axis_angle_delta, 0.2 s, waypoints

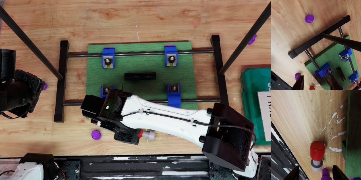R 123 30 69, -4 -14 -99, 98 -22 -1, 54. L 209 289 212, 38 -4 -92, 83 -44 36, 37. Camera -7 3 846, 32 3 -95, -1 -100 -3

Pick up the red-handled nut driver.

right position: 0.2 -0.1 -0.5; rotation: -0.80 -0.58 -0.16 1.1; gripper: 5.3
left position: 0.1 0.1 -0.1; rotation: 0.60 -0.78 -0.16 0.5; gripper: 3.8
